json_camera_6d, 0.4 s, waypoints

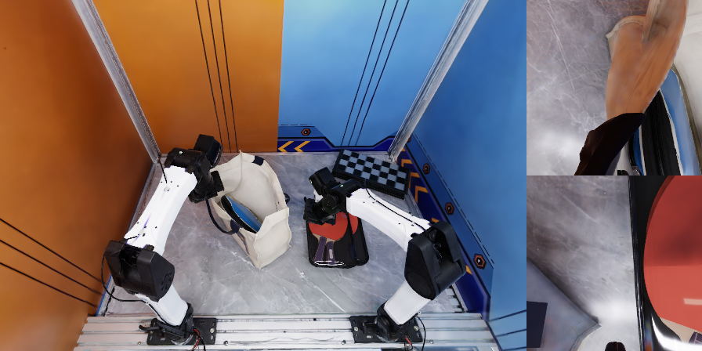R 165 154 872, -26 45 85, 95 30 13, 0. L -174 61 798, -4 38 92, 93 -33 18, 5. Camera 879, -1 -65 -76
{"right": {"position": [0.165, 0.154, 0.872], "rotation": [0.196, -0.840, 0.506, 0.946, 0.298, 0.129], "gripper": 0.000}, "left": {"position": [-0.174, 0.061, 0.798], "rotation": [-0.375, -0.862, 0.340, 0.926, -0.333, 0.177], "gripper": 0.005}}

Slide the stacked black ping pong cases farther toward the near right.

{"right": {"position": [0.155, 0.172, 0.891], "rotation": [0.211, -0.832, 0.513, 0.947, 0.305, 0.105], "gripper": 0.000}, "left": {"position": [-0.174, 0.061, 0.798], "rotation": [-0.375, -0.862, 0.340, 0.926, -0.333, 0.177], "gripper": 0.000}}
